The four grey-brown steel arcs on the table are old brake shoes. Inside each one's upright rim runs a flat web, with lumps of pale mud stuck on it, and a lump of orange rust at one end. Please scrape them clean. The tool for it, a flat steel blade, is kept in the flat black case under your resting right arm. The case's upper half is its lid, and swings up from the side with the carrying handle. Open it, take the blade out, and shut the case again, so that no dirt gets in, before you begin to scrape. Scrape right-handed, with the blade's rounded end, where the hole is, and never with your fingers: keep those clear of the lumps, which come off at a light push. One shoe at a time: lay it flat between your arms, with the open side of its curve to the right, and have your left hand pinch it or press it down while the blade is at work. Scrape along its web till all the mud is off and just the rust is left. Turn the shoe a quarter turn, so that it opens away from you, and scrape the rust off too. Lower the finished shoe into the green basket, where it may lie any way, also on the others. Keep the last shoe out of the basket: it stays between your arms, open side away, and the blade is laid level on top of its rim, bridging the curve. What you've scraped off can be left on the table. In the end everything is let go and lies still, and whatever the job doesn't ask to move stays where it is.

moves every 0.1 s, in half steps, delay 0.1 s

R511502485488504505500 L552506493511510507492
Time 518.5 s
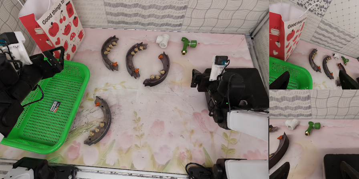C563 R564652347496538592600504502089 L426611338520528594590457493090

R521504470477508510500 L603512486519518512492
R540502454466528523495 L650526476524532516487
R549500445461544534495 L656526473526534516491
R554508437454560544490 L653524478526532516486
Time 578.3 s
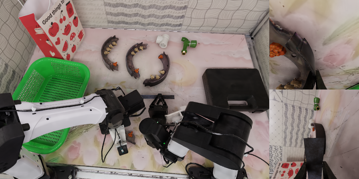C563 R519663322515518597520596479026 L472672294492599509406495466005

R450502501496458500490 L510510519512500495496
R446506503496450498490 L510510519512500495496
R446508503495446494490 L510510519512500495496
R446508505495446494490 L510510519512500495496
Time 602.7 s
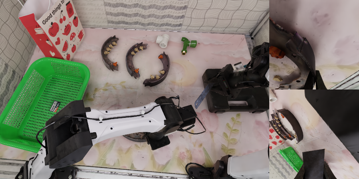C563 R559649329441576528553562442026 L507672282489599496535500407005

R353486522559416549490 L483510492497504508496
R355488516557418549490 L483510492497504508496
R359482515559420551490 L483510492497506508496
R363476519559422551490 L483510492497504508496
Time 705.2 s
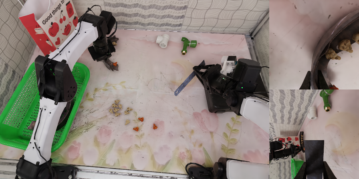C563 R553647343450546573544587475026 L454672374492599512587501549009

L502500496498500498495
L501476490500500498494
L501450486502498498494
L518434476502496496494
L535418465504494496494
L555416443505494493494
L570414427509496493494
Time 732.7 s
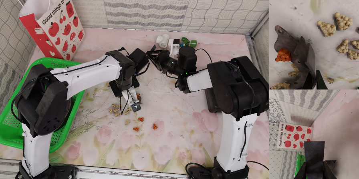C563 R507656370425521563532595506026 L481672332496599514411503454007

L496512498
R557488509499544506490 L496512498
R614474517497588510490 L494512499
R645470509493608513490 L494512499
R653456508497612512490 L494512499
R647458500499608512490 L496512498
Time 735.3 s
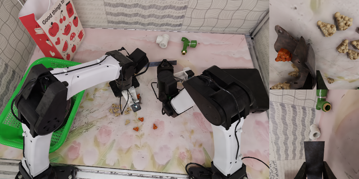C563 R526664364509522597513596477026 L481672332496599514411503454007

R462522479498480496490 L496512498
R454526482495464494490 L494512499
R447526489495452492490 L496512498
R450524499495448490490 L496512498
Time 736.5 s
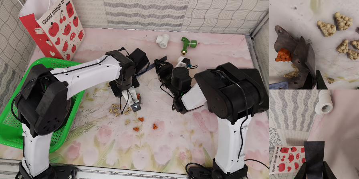C563 R517664365459523588529595488026 L481672332496599514411503454007

R511438513504490498490 L494512499
R505448512506496497490 L494512499
R499474508 L494512499
R494502503 L496512498
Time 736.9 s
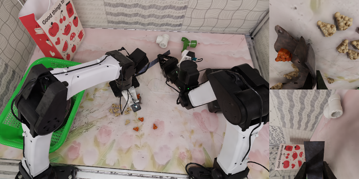C563 R520657366455521587530595492026 L481672332496599514411503454007

R494514501494498497490 L496512498
R494510503494498499490 L494512499
R494508503 L494512499
R494504503 L496512498
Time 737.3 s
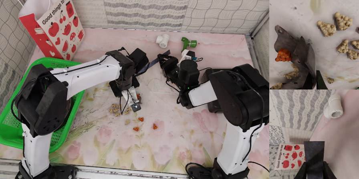C563 R520656366455522586531595492026 L481672332496599514411503454007

R496502502 L494512499
L494512499
L496512498
L496512498
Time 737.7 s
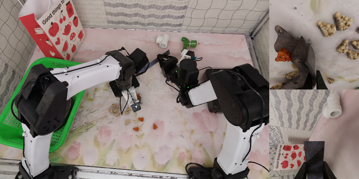C563 R519657367455523586531595491026 L481672332496599514411503454007

L494512499
R520504524498522504490 L494512499
R543508548495544511490 L496512498
R546512562493552513490 L494512499
R542524558489552513490 L494512499
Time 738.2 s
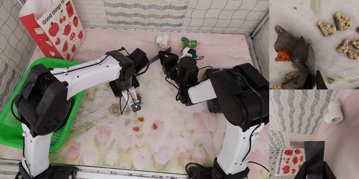C563 R522654371462521590527596490026 L481672332496599514411503454007

R526532538489536507490 L494512499
R514532519490522505490 L494512499
R507528507494512503490 L494512499
R502526502496506502490 L496512498
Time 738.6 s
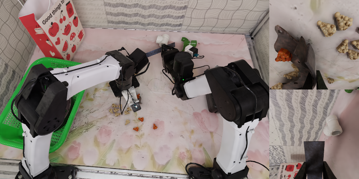C563 R525654378475521595522596485026 L481672332496599514411503454007

R498540502 L496512498
R496550504500504502490 L494512499
R496564502498504500490 L494512499
R498570500496502500490 L494512499
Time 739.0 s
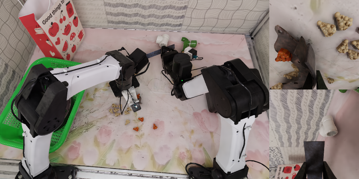C563 R525659378477522595522596483026 L481672332496599514411503454007

R498546500 L496512498
R498520502 L494512499
R500512500 L494512499
R500512498 L494512499
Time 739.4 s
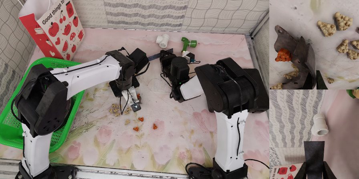C563 R525665378477524594521596481026 L481672332496599514411503454007

R500514498 L494512499
R500512498 L496512498
R500512498 L494512499
R502512498 L494512499
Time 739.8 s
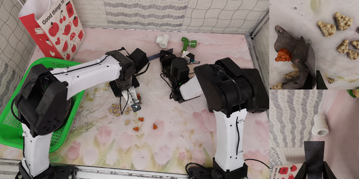C563 R524665379476522595520596482026 L481672332496599514411503454007

R502510498 L496512498
R502510498 L494512499
R502510498 L494512499
R502510498 L494512499
R502510498 L494512499
R502510498 L494512499
R502510498 L496512498
R502510498 L496512498
R502510498 L496512498
R502510498 L494512499
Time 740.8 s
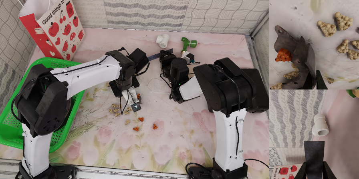C563 R524665379477522595520596483026 L481672332496599514411503454007

R502508498 L494512499
R502510498 L496512498
R502508498 L496512498
R502508498 L494512499
R502508498 L494512499
R500508498 L494512499
R495508490498502498490 L494512499
R491506485 L494512499
R484506479 L494512499
R477506474 L494512499
R473508468 L494512499501502506494
R468508463498492498490 L494512499501502506494
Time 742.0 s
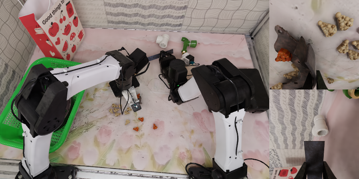C563 R524665378481521596519597483026 L481672332496599514412503453007

R466508459498488498490 L494512499499504506494
R462510453496484498490 L494512499499504506494
R459508452496480498490 L494512499501504506494
R459508450496476496490 L496512498
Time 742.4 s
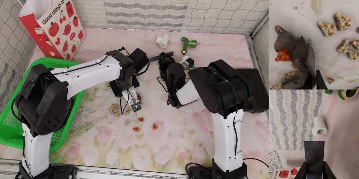C563 R524665375485519597519597484026 L481672332495599514411502454007

R457506448493470495490 L496512498
R457506446493468495490 L496512498
R459508446491462491490 L496512498
R461508445491458489490 L496512498
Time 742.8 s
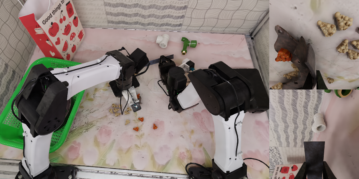C563 R524665371483519597519597484026 L481672332495599514411502454007

R462500453489452489490 L496512498
R464492461489450489490 L496512498
R472470477493456491490 L496512498
R481446488499462494490 L496512498
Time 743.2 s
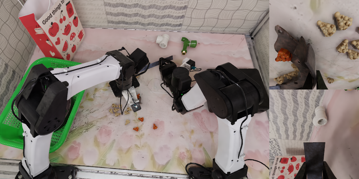C563 R522664366471524593527595484026 L481672332495599514411502454007

R486436495506474503490 L496512498
R490422505515484509490 L496512498
R491428507517490512490 L496512498
R489432507517492512490 L496512498
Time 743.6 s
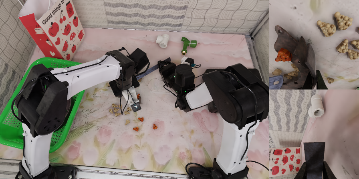C563 R521666364462532587534592481026 L481672332495599514411502454007

R491428509519494514490 L496512498
R493426511521496514490 L496512498
R495430511519496512490 L496512498
R497442510517498510490 L496512498
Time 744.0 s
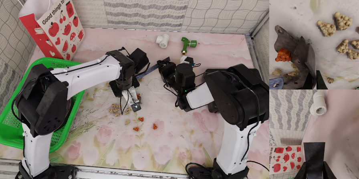C563 R520663364459530586533593483026 L481672332495599514411502454007

R499462506513500509490 L496512498
R498482504507500505490 L496512498
R500496502 L496512498
L496512498
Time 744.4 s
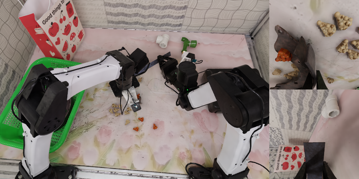C563 R520657365458523588529595490026 L481672332495599514411502454007

R500506500 L496512498
R500506500 L496512498
R500506500 L496512498
R502506500 L496512498
R500506500 L496512498
R500506500 L496512498
R500506500 L496512498
R500506500 L496512498
R500506500 L496512498
R500506500 L496512498
R500506500 L496512498
R500506500 L496512498
R500504500 L496512498
R500498496483478494490 L491506493499500506494
R499490492469458487490 L487500489495500509494
R504452498474448484490 L487474485495500509494
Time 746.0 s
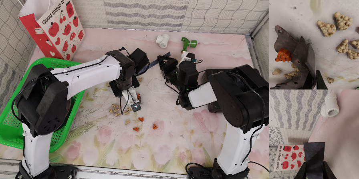C563 R520658365455527585531594487026 L481672332495599514411502454007

R504414500487444487490 L486448483493500511494
R494428480493438489490 L491428487497498508494
R490462461493434489490 L501410494500496502494
R491496443489432489490 L519416492507482493494
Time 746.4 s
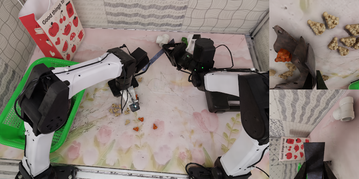C563 R524645370439532573538592492026 L478670330488599509412493453007

R492504434487430489490 L536426495515472487494
R492494438491434491490 L557434465520450482494
R495490442495436492490 L572436437524432482494
R492498438495446494490 L584436406524426482494
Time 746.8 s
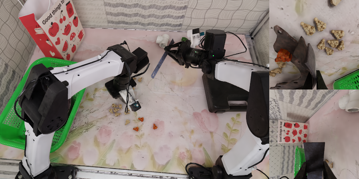C563 R525643365423538552545589502026 L475668326481598503423487438007

R492510434494452497490 L586434390522426482494
R489520423492460501490 L584430390520422480494
R486518419492464503490 L585424396520418480494
R486514415494468503490 L585424400520414480494
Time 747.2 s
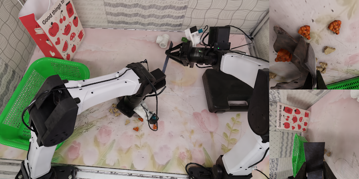C563 R526642360416540538547588511026 L484669310476597501444487418007

R487512409494468503490 L587426398518412482494
R489510403492468505490 L595432397516410482494
R489500401494468505490 L595446395513408487494
R489492401497468506490 L592462393507404491494
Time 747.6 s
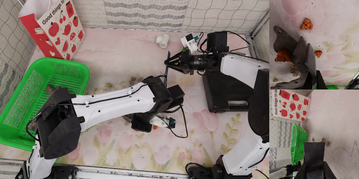C563 R524647350413542525546587517026 L497664294479598500487497401007

R489490401497468506490 L588470391503402494494
R489490401495470509490 L589470399501410492494
R491492398493470509490 L590466407501418490494
R490492396493470509490 L570470433501448486494
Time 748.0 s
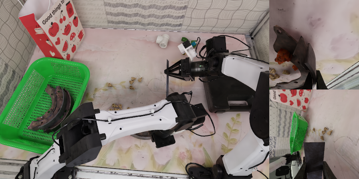C563 R524648341411543515545586524026 L509667282480598496527501404007

R489490399493470509490 L548476453499476484494
R483492403493468509490 L519490466497494488494
R477494406493464509490 L510504473497504490494
R468502415491460509490 L503510472495506492494
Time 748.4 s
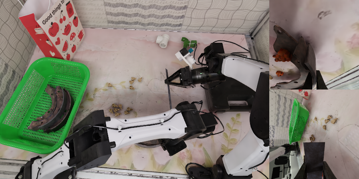C563 R523650330410544503542585532026 L518671277485599495547503412007

R457512422487456509490 L502506474495506492494
R450520436483458508490 L499508472496506496494
R451522444478464506490 L495508472494506501494
R468508455480476506490 L495508472494506501494
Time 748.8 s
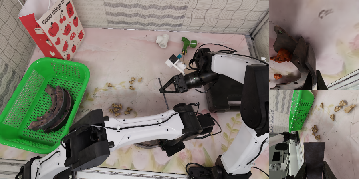C563 R518653324411543486535585540026 L517672277487599495547502412007

R483494463482488504490 L495508472494506501494
R495486468482494504490 L495508472494506501494
R497484472482498504490 L495506472494506503494
R498484474482498502490 L495508472494506503494
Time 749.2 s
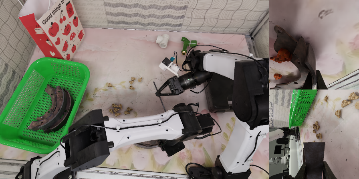C563 R514656322412542477530585543026 L517672277487599495547502412007

R498486474480500502490 L495506472494506503494
R498486476480500502490 L495506472494506503494
R498488480484500501490 L496506474494506503494
R497490484486500503490 L496506474494506503494
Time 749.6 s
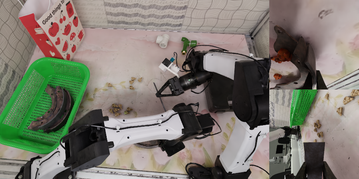C563 R515656320412542476530586541026 L517672277487599495547502412007

R497492490490500503490 L495508472494506503494
R497494494494500503490 L496506474494506503494
L496506474494506503494
L495506472494506503494
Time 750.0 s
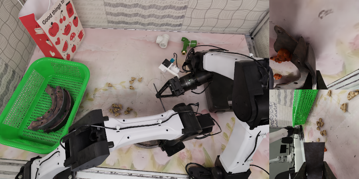C563 R514654319412540474529588536026 L517672277487599495547502412007

L496506474494506503494
L496506474494506503494
L495506472494506503494
L496506474494506503494
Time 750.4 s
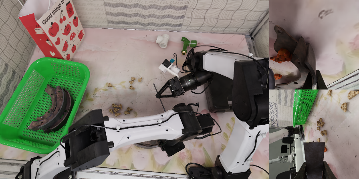C563 R514654318412539473529589536026 L517672277487599495547502412007

L496506474494506503494
R495502509494496505490 L495506472494506503494
R492502517489490511490 L495506472494506503494
R494514519493492509490 L496506474494506503494
R499524506498496504490 L496506474494506503494
R505532487 L496506474494506503494
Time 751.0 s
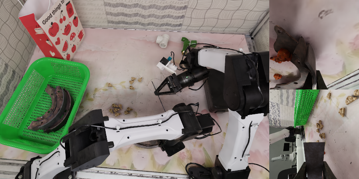C563 R513657322412535470524591535026 L517672277487599495547502412007

R506544483 L496506474494506503494
R507540485498500500490 L496506474494506503494
R505532489 L496506474494506503494
R504520496500502500490 L496506474494506503494
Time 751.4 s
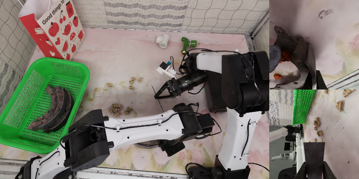C563 R513662320412535469524591533026 L517672277487599495547502412007

R500514498502504500490 L495506472494506503494
R493516493502508500490 L495506472494506503494
R485518489502510500490 L496506474494506503494
R475512488504508498490 L495506472494506503494
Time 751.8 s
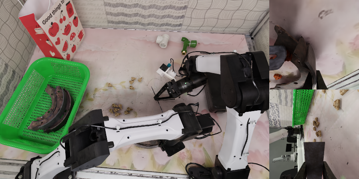C563 R513663319410533471524592530026 L517672277487599495547502412007

R467506491508506497490 L495506472494506503494
R461500494506504497490 L494506474494506503494
R458496500504506498490 L494506474494506503494
R463480511502508500490 L495506472492506503494
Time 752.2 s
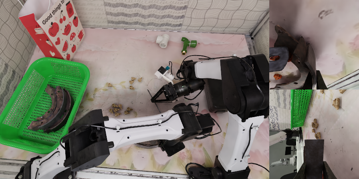C563 R510665318410534474526592530027 L517672277487599496547502412007

R470462521502512500490 L495506472492506503494
R481444530506514503490 L495506472492508503494
R487434529511514505490 L495506472492508503494
R496448522509512505490 L495506472492508503494
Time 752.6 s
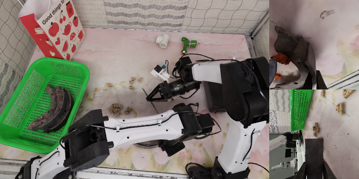C563 R506662320409536477529592528026 L517672277487599496548503412007

R499468514506508503490 L495506472492508503494
R501482508504506504490 L495506472492508503494
R501488506504504502490 L495506472492508503494
R500488504506502501490 L495506472492508503494
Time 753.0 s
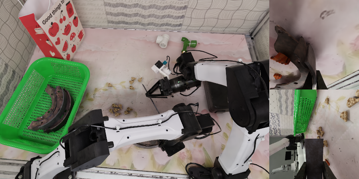C563 R505658321408535480529592527026 L517672277487599496548503412007

R501486506508502501490 L495506472492508503494
R503486506508502501490 L495506472492508503494
R502488504506502501490 L495506472492508503494
R502494504 L495506472492508503494
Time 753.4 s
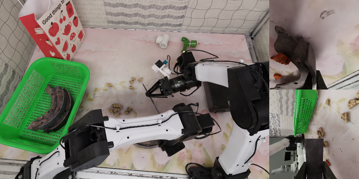C563 R505657322408535481529591529026 L517672277487599496548503412007

L495506472492508503494
L495506472492508503494
L495506472492508503494
L495506472492508503494
R502500476495484511490 L495506472492508503494
R506496451490468521490 L495506472492508503494
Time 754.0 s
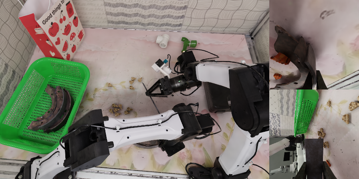C563 R505656321408535482528591530026 L517672277487599496548503412007

R502504462488466521490 L495506472492508503494
R502516474487474515490 L495506472492508503494
R504516482491486507490 L495506472492508503494
R503514492494494503490 L495506472492508503494
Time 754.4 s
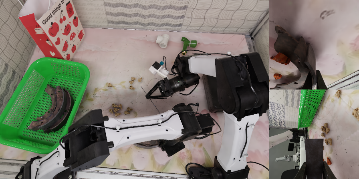C563 R505658319409527468517593532026 L517672277487599496548503412007

R505526493 L495506472492508503494
R507544493 L495506472492508503494
R509548491492500499490 L495506472492508503494
R511546489490502499490 L495506472492508503494
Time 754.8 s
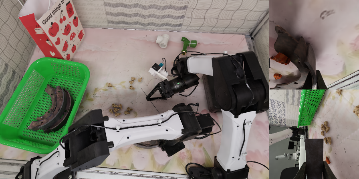C563 R505661318409526467515593532026 L517672277487599496548503412007

R507532491492502499490 L495506472492508503494
R504522496492502499490 L495506472492508503494
R496520496492502499490 L495506472492508503494
R491520495492502499490 L495506472492508503494
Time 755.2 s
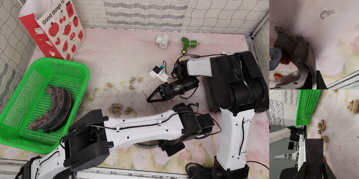C563 R506664318409526467515593532026 L517672277487599496548503412007

R483518490492502499490 L495506472492508503494
R487516491 L495506472492508503494
R489512491 L495506472492508503494
R489510491 L495506472492508503494
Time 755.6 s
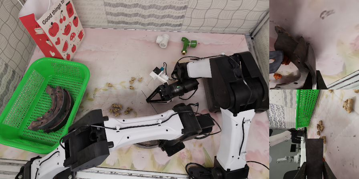C563 R505665318408525469516595527026 L517672277487599496548503412007

R491508493 L495506472492508503494
R493506493 L495506472492508503494
R493506493 L495506472492508503494
R495506494 L495506472492508503494
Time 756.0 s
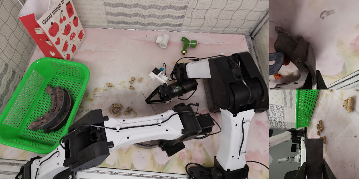C563 R504665317408524469517595526026 L517672277487599496548503412007

R498506496 L495506472492508503494
R500506496 L495506472492508503494
R500506498 L495506472492508503494
R500506498 L495506472492508503494
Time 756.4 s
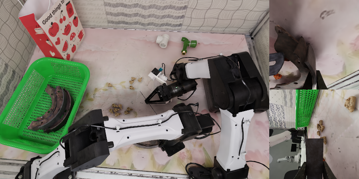C563 R504665317408524468516595526026 L517672277487599496548503412007

R500504498 L495506472492508503494
R502486500500498498490 L495506472492508503494
R504468504498498498490 L495506472492508503494
R506454520498506498490 L495506472492508503494
R509444537498514496490 L495506472492508503494
